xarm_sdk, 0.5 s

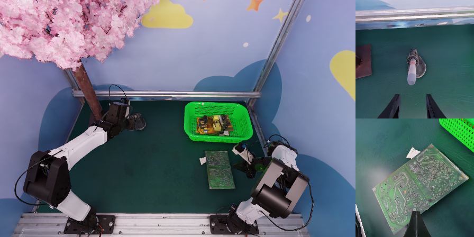R 221 -335 104, 24 65 -73, 80 -55 -23, 0. L 443 186 171, 75 -6 -66, -8 -100 0, 37. Camera -125 -54 879, 63 -1 -77, 0 -100 1
right.set_servo_cartesian([221.3, -335.5, 104.0, -162.4, -40.3, 43.9])
right.set_gripper_position(0)
left.set_servo_cartesian([442.9, 186.4, 171.1, -180.0, -48.5, -4.4])
left.set_gripper_position(339)

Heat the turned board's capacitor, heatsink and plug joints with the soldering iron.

right.set_servo_cartesian([227.7, -327.5, 80.8, -162.7, -40.3, 43.9])
left.set_servo_cartesian([460.9, 188.0, 154.7, -179.8, -49.2, -5.4])
left.set_gripper_position(331)
